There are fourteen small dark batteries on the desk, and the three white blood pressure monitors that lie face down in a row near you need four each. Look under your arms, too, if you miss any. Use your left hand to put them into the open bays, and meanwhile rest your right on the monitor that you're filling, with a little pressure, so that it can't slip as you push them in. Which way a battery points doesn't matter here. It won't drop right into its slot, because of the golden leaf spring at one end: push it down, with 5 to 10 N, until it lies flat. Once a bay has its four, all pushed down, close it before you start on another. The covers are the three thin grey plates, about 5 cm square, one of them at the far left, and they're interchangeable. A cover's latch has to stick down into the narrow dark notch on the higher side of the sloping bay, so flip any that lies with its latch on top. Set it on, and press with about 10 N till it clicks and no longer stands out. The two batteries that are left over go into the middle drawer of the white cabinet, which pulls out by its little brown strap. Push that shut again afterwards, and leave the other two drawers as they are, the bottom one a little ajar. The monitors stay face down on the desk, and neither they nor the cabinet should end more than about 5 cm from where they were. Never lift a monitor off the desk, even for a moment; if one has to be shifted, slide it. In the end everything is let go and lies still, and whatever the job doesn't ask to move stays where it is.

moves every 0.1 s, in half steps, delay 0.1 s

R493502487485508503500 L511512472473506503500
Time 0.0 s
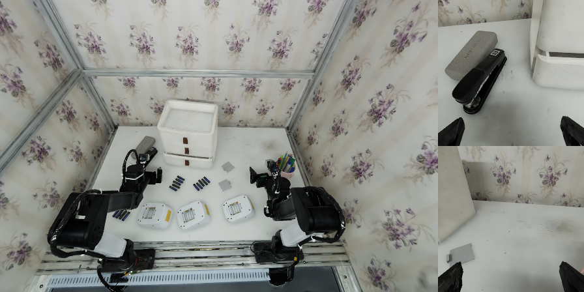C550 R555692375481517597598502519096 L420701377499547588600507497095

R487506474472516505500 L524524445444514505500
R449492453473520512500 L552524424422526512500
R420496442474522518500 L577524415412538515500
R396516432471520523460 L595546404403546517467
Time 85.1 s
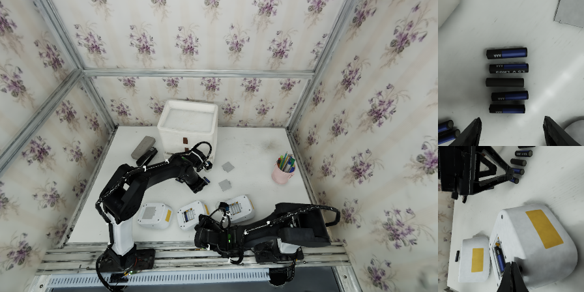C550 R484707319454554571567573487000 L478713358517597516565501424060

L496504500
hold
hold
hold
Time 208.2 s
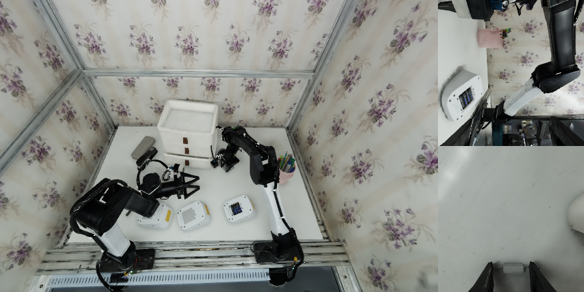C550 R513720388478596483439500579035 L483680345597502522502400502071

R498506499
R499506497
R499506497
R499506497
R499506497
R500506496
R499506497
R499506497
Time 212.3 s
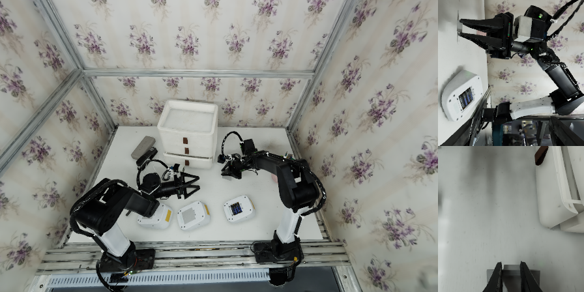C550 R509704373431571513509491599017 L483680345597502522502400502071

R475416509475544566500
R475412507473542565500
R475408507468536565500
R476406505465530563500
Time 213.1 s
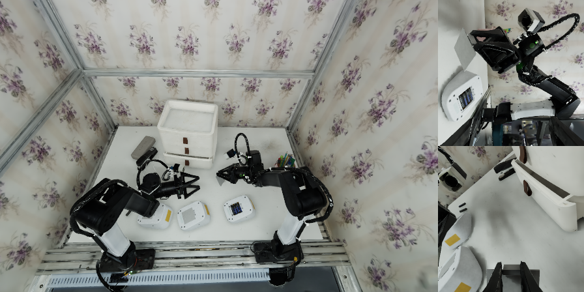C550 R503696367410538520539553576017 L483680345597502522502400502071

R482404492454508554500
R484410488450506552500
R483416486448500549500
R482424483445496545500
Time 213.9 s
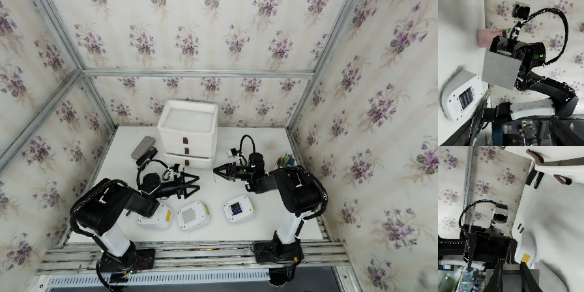C550 R498683362401510510512597521017 L483680345597502522502400502071

R464470478461496520500
R462484474477496512500
R474484485492500509500
R488482500502504508500
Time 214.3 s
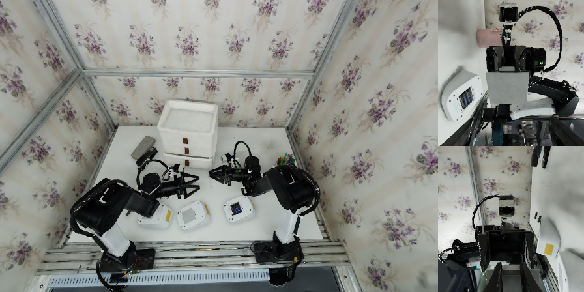C550 R492683356400505502505600496017 L483680345597502522502400502071

R500476512509508508500
R504474514512508507500
R504476514513508505500
R502476513515508506500
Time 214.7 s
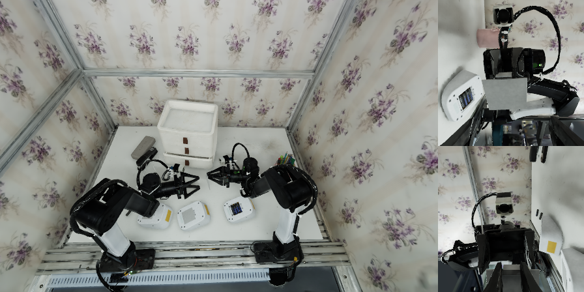C550 R490684355400504502504600492017 L483680345597502522502400502071

R503476511513506505500
R502480508511504504500
R503486504507502504500
R502488501505502503500
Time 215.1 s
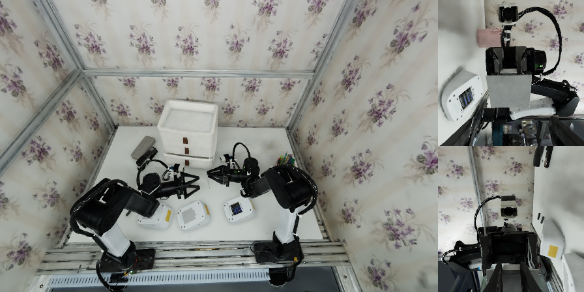C550 R490682357400503504502600496017 L483680345597502522502400502071

R500490500
R500496500
hold
hold
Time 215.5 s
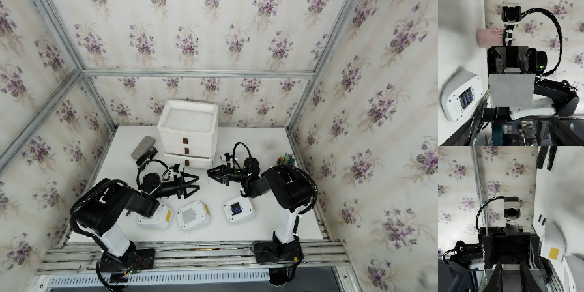C550 R491681357400502505501600498017 L483680345597502522502400502071

hold
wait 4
L517502507501500503500
L535504515503498504500
L540504518504498505500
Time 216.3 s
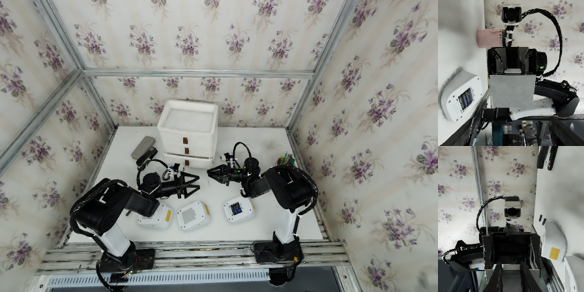C550 R491681357400501505501600498017 L484679345597502522502400501071

L540512515
L529524514496498507500
L525528512494498506500
L517528510493498505500
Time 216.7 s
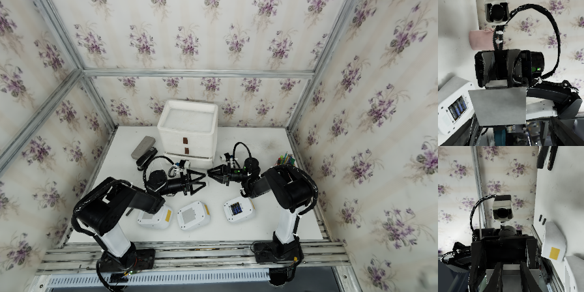C550 R491681357400501505501600498017 L490677346598500521501400496071

L509526508493498505500
L503524506493498505500
L502524505493498505500
L502524505493498505500
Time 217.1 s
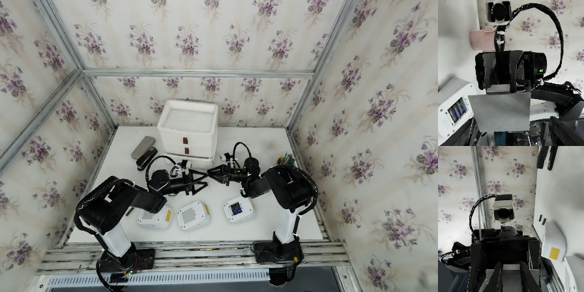C550 R491681357400501505501600498017 L492677347598501521502400496071

L502522505495498504500
L503520504495498504500
L502514501
L500506500
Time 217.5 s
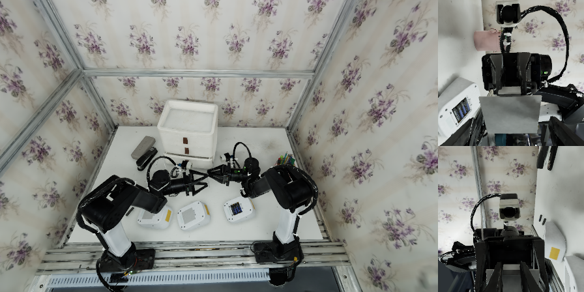C550 R491681357400501505501600498017 L492680348597503522504400499071

hold
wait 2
L504500497
L507498495
L506498494
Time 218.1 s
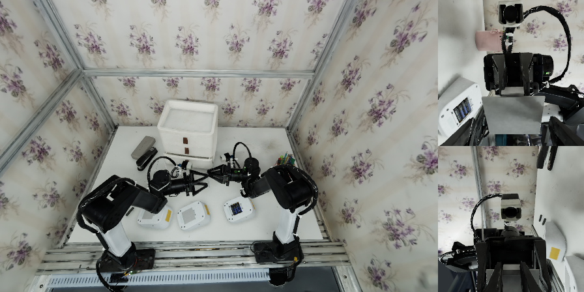C550 R491681357400501505501600498017 L492680348597504522504400499071

L505498496
hold
hold
hold
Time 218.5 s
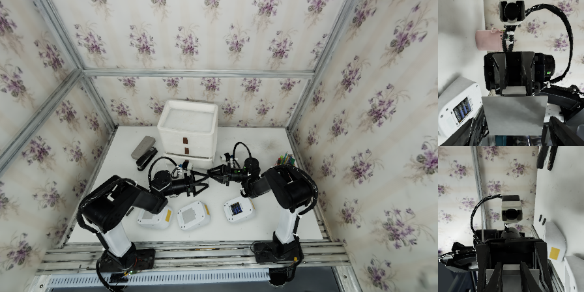C550 R491681357400501505501600498017 L493680347597504522504400499071

L499496497
L499496497
L499496497
L499496497
hold
hold
L499496497
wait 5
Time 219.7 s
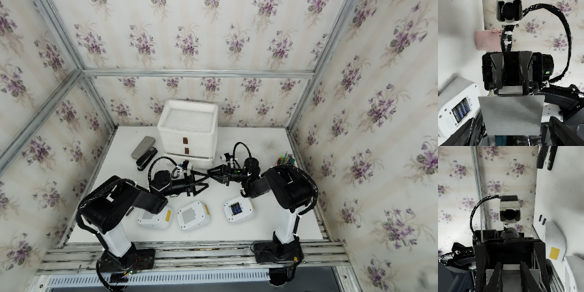C550 R491681357400501505501600498017 L493680347597504522504400499071

hold
L500502500500500500478
L500502500500500500478
L500502500500500500488
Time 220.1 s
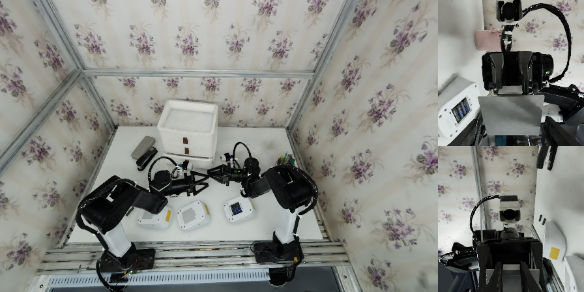C550 R491681357400501505501600498017 L493680347597504522504400499058

L500500500500500500495
L500500500500500500495
L500500500500500500495
L500500500500500500505
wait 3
R500500500500500500515
R500500500500500500515
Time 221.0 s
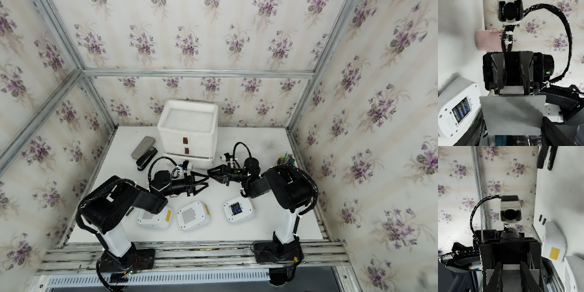C550 R491681357400501505501600498019 L493680347597504522504400499055

R500500500500500500511
hold
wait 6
R513508505495502497500
R528516511490504494500
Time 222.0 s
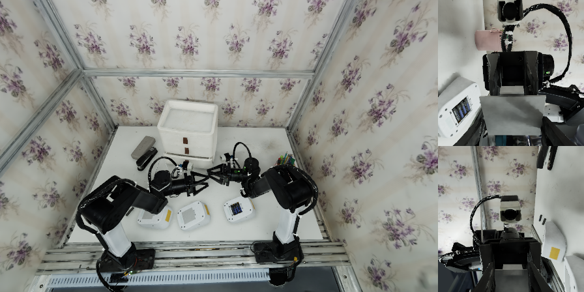C550 R491681357400502505501600498031 L493680347597504522504400499055

R553534504488516480500
R573548493488528464500
R594560459504544440500 L485520485498510512500
R609574440517554420500 L470538472496518523500
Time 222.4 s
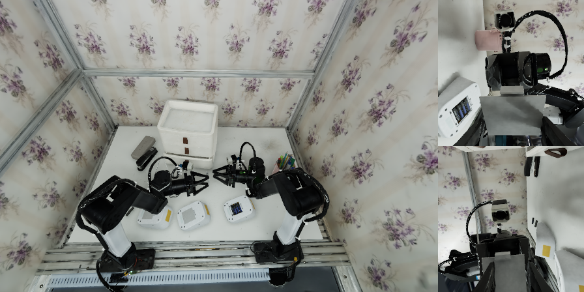C550 R499683357402511515510599493031 L493680347597504522505400499055

R622588429524562404468 L480552461505526537500
R633598430527568394468 L495560460515532547500
R643600433526574388486 L518562460524538555500
R657598432526580384500 L531556465533540555500
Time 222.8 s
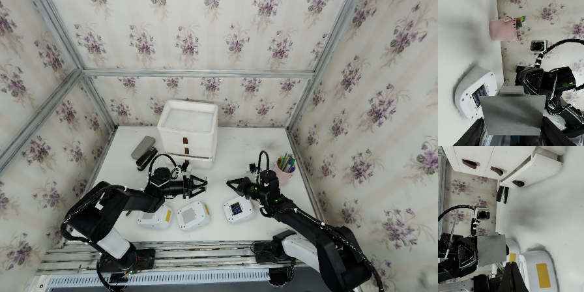C550 R515685345421537549544589505000 L491685343597519513520402493055

R661582437530582389500 L535552462539542556500
R667564440536584392500 L529554464541540557500
R642554442536572408500 L524554470545540559500
R621536444538564425500 L524550474547540559500
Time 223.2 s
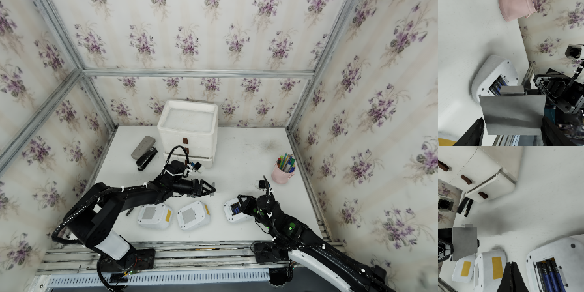C550 R526691332453551572577563505000 L499689338591541500539414466055

R589528460531552449500 L522554478546540560500
R561516481526544473500 L519562479544538561500
R547492510523540497500 L516568479542538565500
R529478514517530510500 L514564483542536565500
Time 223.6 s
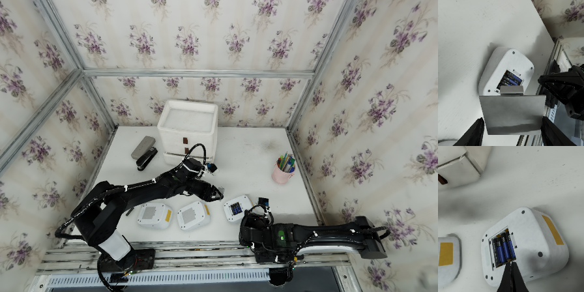C550 R534701322477557579593536500000 L505692335580560497546435440055

R517472514514520512500 L516558484543536563500
R512474511512514507500 L515556485543536563500
R509478509510508503500 L517554486541536562500
R507480508509506500500 L520552488542534560500
